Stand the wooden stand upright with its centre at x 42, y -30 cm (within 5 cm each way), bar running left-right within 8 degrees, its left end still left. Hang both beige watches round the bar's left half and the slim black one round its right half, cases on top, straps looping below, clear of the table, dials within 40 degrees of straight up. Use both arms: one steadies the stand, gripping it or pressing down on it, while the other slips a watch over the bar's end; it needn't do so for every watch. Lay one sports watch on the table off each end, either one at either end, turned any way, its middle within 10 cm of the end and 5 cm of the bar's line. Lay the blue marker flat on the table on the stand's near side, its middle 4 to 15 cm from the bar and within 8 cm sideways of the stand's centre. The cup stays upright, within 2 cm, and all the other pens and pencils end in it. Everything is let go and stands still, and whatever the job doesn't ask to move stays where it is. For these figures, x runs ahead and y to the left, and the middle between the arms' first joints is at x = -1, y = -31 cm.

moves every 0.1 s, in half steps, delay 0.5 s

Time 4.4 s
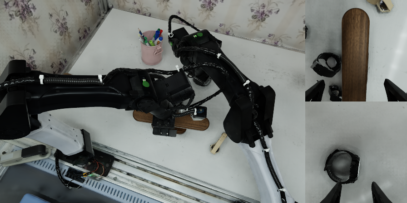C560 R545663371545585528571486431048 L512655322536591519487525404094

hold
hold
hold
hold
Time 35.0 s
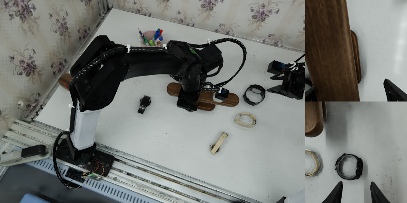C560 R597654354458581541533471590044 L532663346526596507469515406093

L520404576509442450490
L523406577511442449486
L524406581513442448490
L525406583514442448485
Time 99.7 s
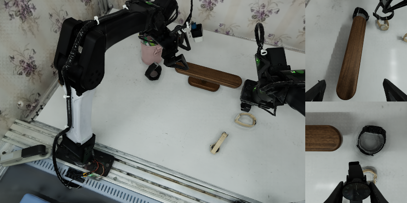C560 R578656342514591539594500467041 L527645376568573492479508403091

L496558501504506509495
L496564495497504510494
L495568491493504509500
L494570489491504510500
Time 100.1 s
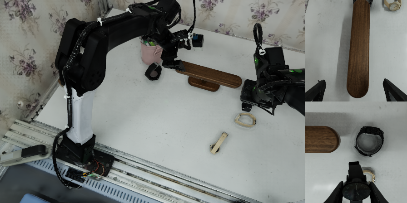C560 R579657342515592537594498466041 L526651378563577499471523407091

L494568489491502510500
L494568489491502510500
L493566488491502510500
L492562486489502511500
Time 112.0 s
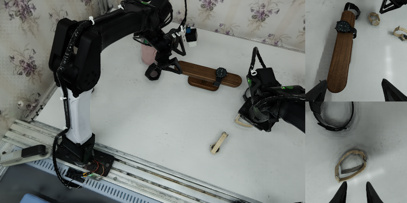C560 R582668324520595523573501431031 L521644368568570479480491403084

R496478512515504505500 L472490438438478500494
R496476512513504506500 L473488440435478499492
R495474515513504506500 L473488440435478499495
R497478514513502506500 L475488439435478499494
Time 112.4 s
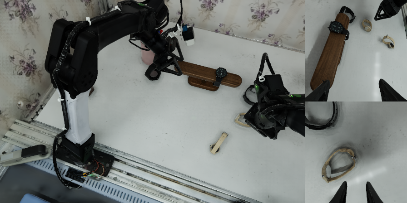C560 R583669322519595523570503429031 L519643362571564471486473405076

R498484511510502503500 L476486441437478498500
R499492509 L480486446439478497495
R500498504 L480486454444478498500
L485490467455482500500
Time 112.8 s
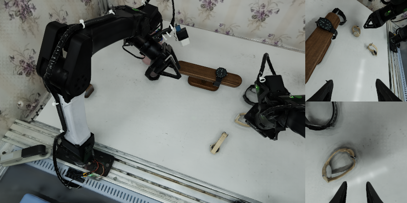C560 R583668322519595525570505428031 L516640354576553463493450414066

L488494475461486500500
L490496480466488500500
L488502479468488501500
L487502482470488501500
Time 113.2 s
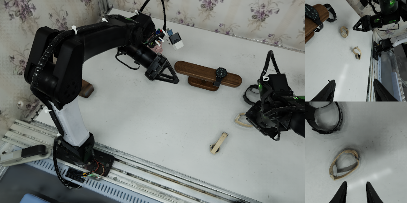C560 R583666323517594529569509428031 L514637345581540458499428430060

L487502483475490501500
L491502486475490501500
L491504486475490503500
L489508489478492504500
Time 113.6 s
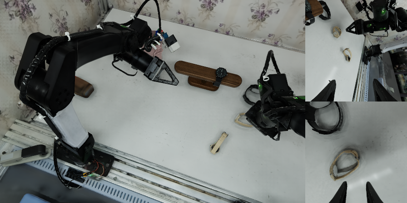C560 R583666323517594529569509428031 L513635341584532457501419442060

L491508493484494504500
L493510498489496504500
L492514497491496505500
L492516497493496505500
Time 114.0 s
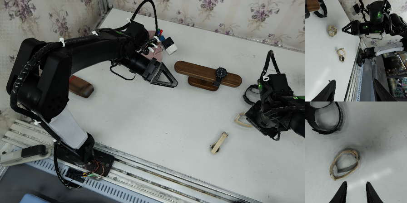C560 R583666323517594529569509428031 L512633339587526457502413451060

L492516497493496505500
L493514498495498504500
L496506501
L498504501
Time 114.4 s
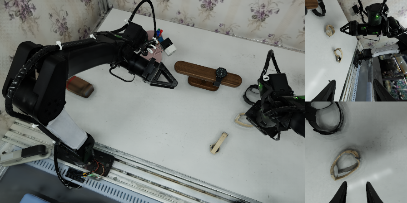C560 R583666324517594529569510428031 L512633338587524457502411454060

L498504501
L500504500
L500504500
hold
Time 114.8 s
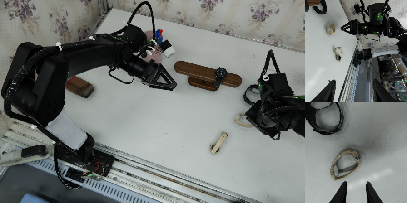C560 R583666324517594529569509428031 L511634338588524458503410456060

hold
hold
hold
hold
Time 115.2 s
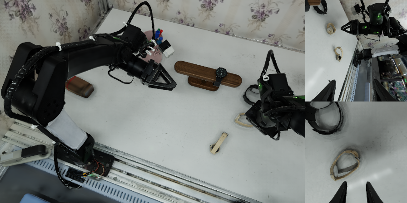C560 R583666324517594529569509428031 L511634338587524458503410456060

hold
R506514504
R512526508
R515540511
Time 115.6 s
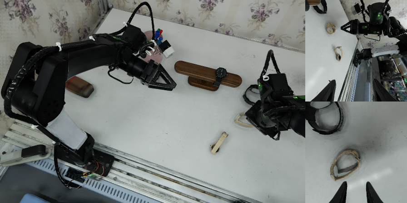C560 R583666324517594529569509428031 L511634338587524458503410456060

R516546509498502501500
R512548504
R507534502
R504530500
R502526499
R502532495
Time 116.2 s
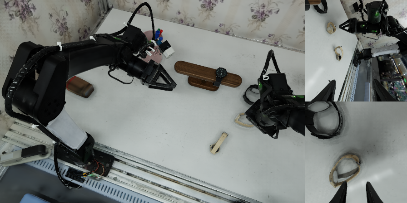C560 R585670326518594528567509426031 L511634338587524458504410456060

R502532493
R502528493
R502526495
R502528493
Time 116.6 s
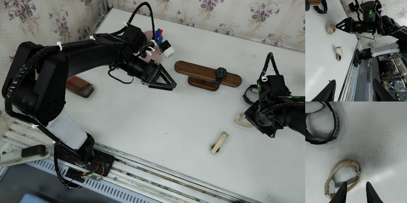C560 R586673328519594529567510426031 L511634338587524458504410456060

R501526491
R498522488
R498516488
R498514488
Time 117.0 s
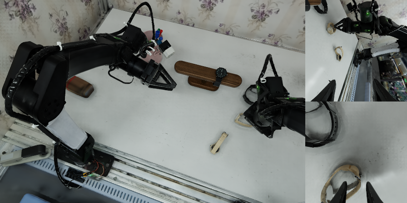C560 R587676329519594529567510426031 L511634338587524458504410456060

R497514486
R497514486496496501495
R497512486496498501495
R499508492499498503492
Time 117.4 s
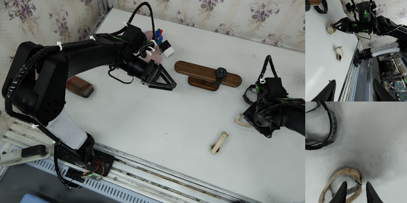C560 R587677329519594529567510426031 L511634338587524458504410456060

R499502498501498502492
R500500500501500502492
R498498501500500500492
R500496500500500500492
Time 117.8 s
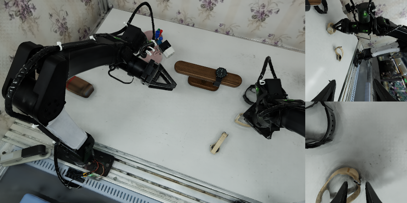C560 R587679328518594528567509427026 L511634338587524458504410456060

R500496500500500500494
R500498500500500500495
R500498500500500500495
R500498500500500500495
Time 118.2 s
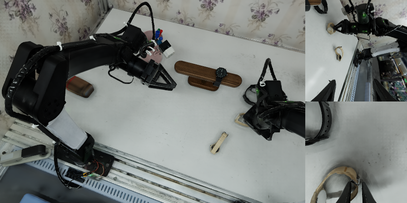C560 R587679327517594528568509427013 L511634338587524458504410456060

R500498500500500500495
R500498500500500500495
R500498500500500500506
hold
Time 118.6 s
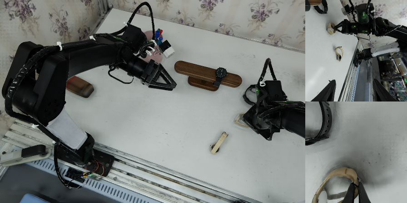C560 R587679327517594528568509427007 L511634338587524458504410456060

hold
hold
hold
R500482500 L507500497489496498500
R500468500 L515498494480492497500
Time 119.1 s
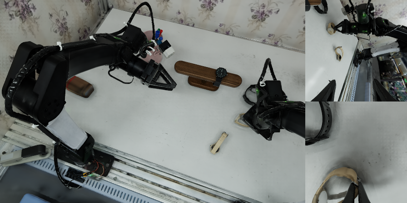C560 R587679327517594528568509427007 L511634338587524458504410456060

R490442502501498497500 L522500490468488495500
R479418508503496497500 L526490484465488492500
R477422507503496497500 L527474488472490489500
R468424501500494496500 L528466496475490486500
R465430492498496494500 L526464496475490486500
R462426491497496493500 L524468491475490486500
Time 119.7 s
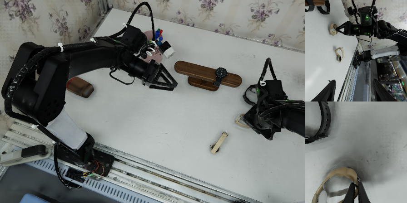C560 R586675327517595527568509427007 L513638338589522460508406467060

R457422495499496492500 L525472493474490488500
R455422494499496492500 L526480495472488489500
R457426493496496491500 L524482495473486491500
R452432491496494491500 L516484496482488492500
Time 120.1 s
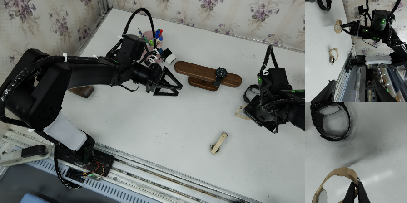C560 R581664329516594530572509431007 L517637337592514463507402481060

R448438492498494488500 L508482499490490491500
R446448493496494489500 L504486500495492493500
R442460494495494487500 L502496499496494495500
R445468495495494487500 L500500496
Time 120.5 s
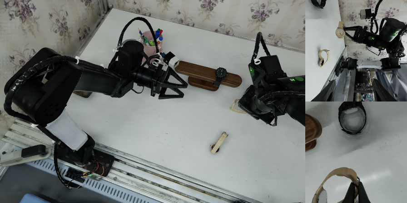C560 R571650330516593532577508436007 L521636335594505465505400499060

R449476496495494487500 L499504496
R461480498498496488500 L498506494
R468486501498498490500 L499504496
R475492501498500490500
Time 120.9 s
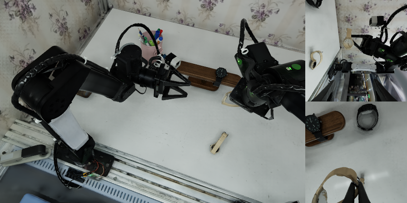C560 R562640330516593534581507442007 L522633336594501467502400502060

R475494503501500491500
R480498503501500491500
R484496504502502493500
R485496506502502493500
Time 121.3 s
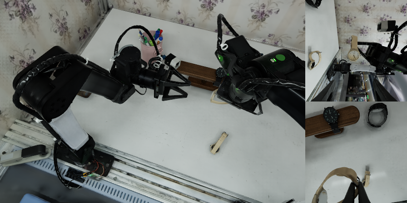C560 R553636329517593533585503447007 L522634335595500468501400503060

R483496506502502493500
R483498506502500493500
R488500507502500493500
R494500507502502495500
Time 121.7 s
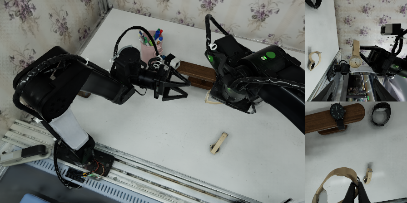C560 R549635329518593533586501449007 L522633335595500469501400502060

R496502506502504495500
R498502505502504495500
R497502508502504495500
R497502508502504495500
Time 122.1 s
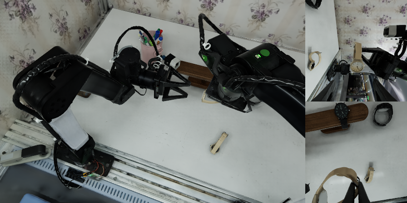C560 R547634329518592533587501451007 L522633335595500469501400502060

R497502508502502495500
R498502505
hold
hold
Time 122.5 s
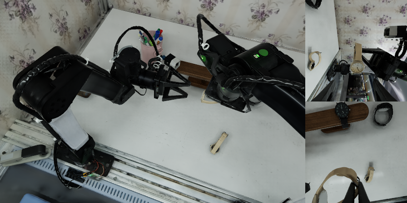C560 R547634329519592533587500450007 L522633335595500469501400502060

hold
hold
hold
hold
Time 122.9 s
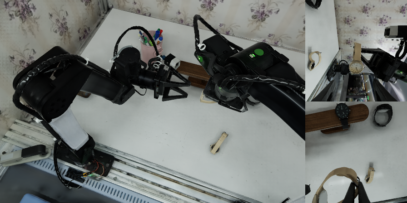C560 R546634330521592534586499450007 L522633335595500469501400502060

L511500494507500497500
L519498488513502495500
L531496486516502492500
L535494491518500491500
L534490500517498489500
L528480506518496487500
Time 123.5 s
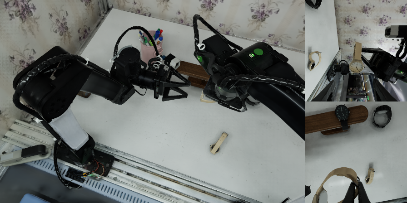C560 R547634330521592534586499449007 L522633335595500468501400502060

L525478510515494488500
L524478508512494491500
L524478508510496492500
L524478508510496492500
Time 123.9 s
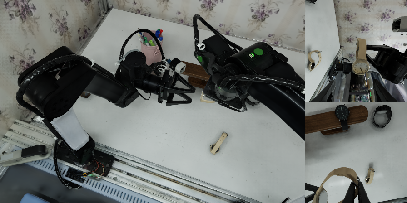C560 R547634330521592534586499449007 L526636330594501465500400497060

L522484509506496493500
L522486509505496496500
L517488511505496496500
L513484512504496494500
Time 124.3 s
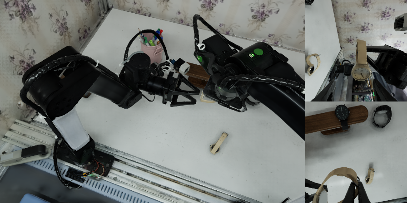C560 R547634330521592534586499449007 L529635329594500465498400493060

L509486514504496494500
L509486512503496497500
L508484510504498494495
L508484510504498494495
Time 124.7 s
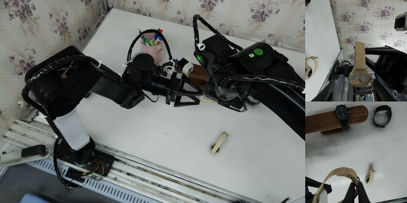C560 R547634330521592534586499449007 L531634329594500465497400492060

L507484508504498494490
L504490505503498497490
L501494504501498497490
L500496500500500500490
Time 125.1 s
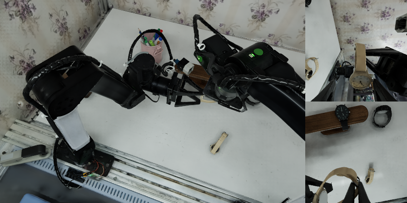C560 R547634330521592534586499449007 L532635329594500466497400492057

L500498500500500500490
L500498500500500500490
L500498500500500500490
L500500500500500500490
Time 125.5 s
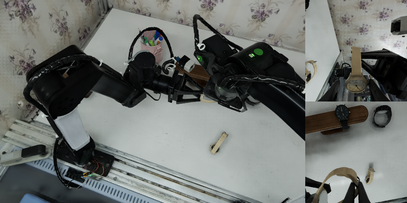C560 R547634330521592534586499449007 L532633331594499467496401491042

L500500500500500500490
L500500500500500500495
L500500500500500500495
L500500500500500500495
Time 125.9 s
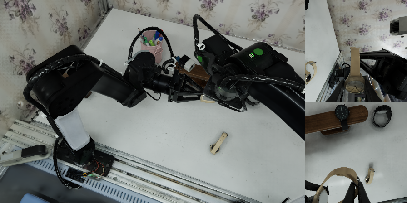C560 R547634330521592534586499449007 L533633331594499467495401490031

L500500500500500500505
hold
hold
R495500498
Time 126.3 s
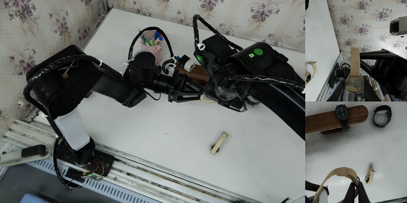C560 R547634330521592534586499449007 L533633331594499467495401490031

R490500495
R489500493
R490500495
R491500499
R494500500
R494500502
R494500502
R495500504
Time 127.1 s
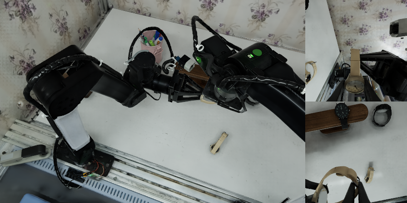C560 R546634329522592533587498450007 L533633331594499467495401490031

R494496502503502501514
R496492501503502501514
R493470494503500501509
R493452488
R503464501501486497500 L491508510505498513500
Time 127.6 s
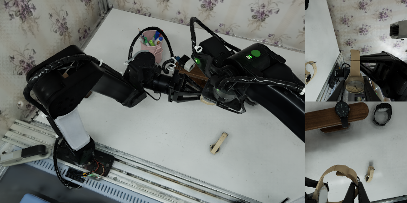C560 R545634328522592533587498450007 L533633331594499467495401490031

R515488516502474493500 L484514519509496524500
R528518534500460487500 L475520529515492535500
R531526553504452488500 L465526537520490542500
R530524561510446492511 L461546538517490551500
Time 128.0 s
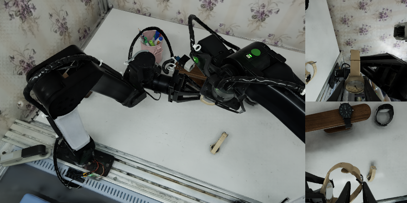C560 R543630329519591536587501451020 L533633331594499467495401490031

R523518566513440495511 L456562536516490558500
R518512566516438496515 L452570531514490561500
R517510568518436496510 L446566527514490561500
R516512565518436496514 L443560526516490560500
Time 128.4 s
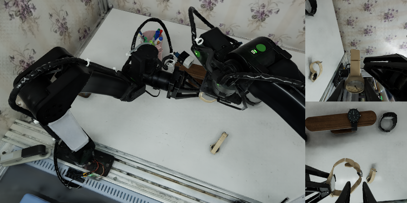C560 R544631333517591538593498463020 L531632335595511471506402482031

R516510560518436496510 L442554528516490560500
R516508558518434497514 L443552530518490559500
R517510556518434497509 L442554533516490560500
R517514551518434497514 L441560535514490561500
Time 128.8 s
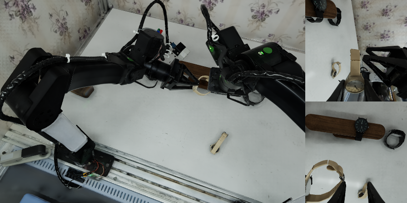C560 R548637342510590544599495488039 L528638342591537480532409474031

R516518547518434496510 L441562535514488561500
R516524541518434496514 L440558533514488561500
R515528539515434494509 L440554533514488559500
R517534534513434495514 L442548535516488558500
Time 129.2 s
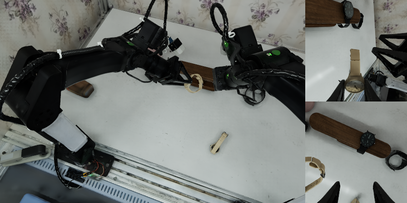C560 R553641351497587549598493518059 L522642349577563492557425465031

R518534532513434495509 L444548532516488558500
R518534525516434496510 L443546530516488560500
R519532521516434496506 L442544533516488560500
R518532514516434496509 L442542533516488558500
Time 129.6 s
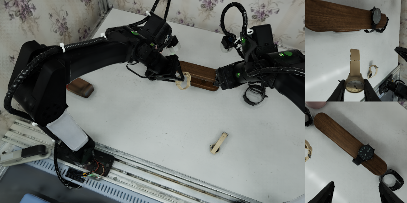C560 R557643356487585552591489541074 L517647355561579503574444464031

R519534512514434497506 L440540533516488558500
R521528509514434497500 L445534525512490549500
R521522511516434498500 L453526518509492541500
R518522508515438499500 L462518506504494528500
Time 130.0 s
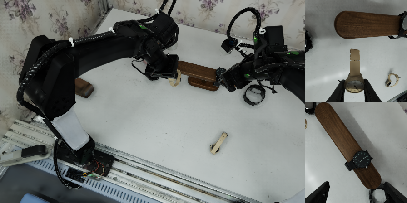C560 R561648361475583550576485564088 L512652361539591514588468464031

R514526503513446500500 L472512500501496519500
R507522495507460502500 L478510493499498513500
R502522493506472504495 L482510492496498512500
R500518496504482505495 L484510491495498510500
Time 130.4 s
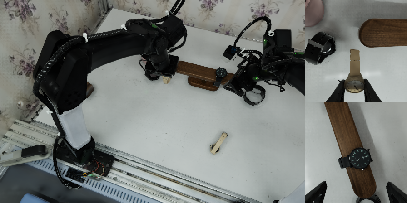C560 R566655363465582544555480581094 L507656367518596523594490467031

R502518499502488506492 L484510491495498508500
R504520500502492506494 L486508492497500508500
R505520502502494506500 L491506493498500505500
R505518502503494507500 L494504496
